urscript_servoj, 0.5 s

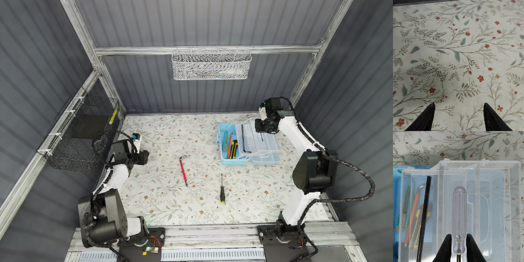R joints 2 107 96 -49 2 4, 467 -287 170, 49 0 -87, -2 -100 -1, 15. L joints 14 78 43 -10 17 15, 367 346 111, 71 -12 -69, -15 -99 2, 56. Camera -122 54 884, 63 0 -77, -2 -100 -2
servoj([0.0389, 1.8627, 1.6728, -0.8602, 0.0339, 0.0628]) # right
rq_move(213) # right
servoj([0.2387, 1.3621, 0.7459, -0.1718, 0.2917, 0.2590]) # left
rq_move(96) # left

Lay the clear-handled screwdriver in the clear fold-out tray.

servoj([0.0440, 1.8677, 1.5625, -0.7450, 0.0484, 0.0704]) # right
rq_move(255) # right
rq_move(95) # left
